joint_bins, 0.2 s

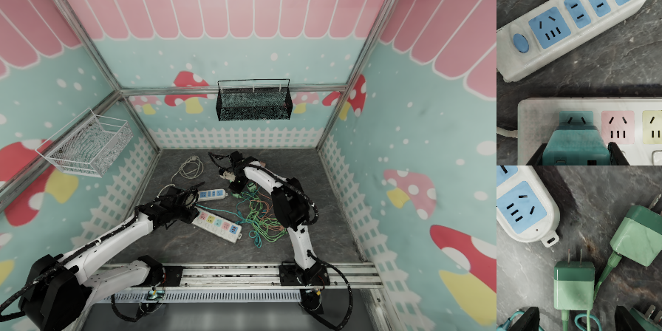R joints 34 124 104 -55 -9 -29, 384 -13 70, 12 27 -96, 90 -43 -1, 57. L joints -25 68 39 -35 0 0, 248 192 73, 40 -18 -90, -40 -91 0, 40. Camera -58 -76 795, 63 0 -77, -1 -100 0

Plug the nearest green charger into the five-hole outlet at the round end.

130 135 127 136 129 130 158 129 129 124 130 129 128 0
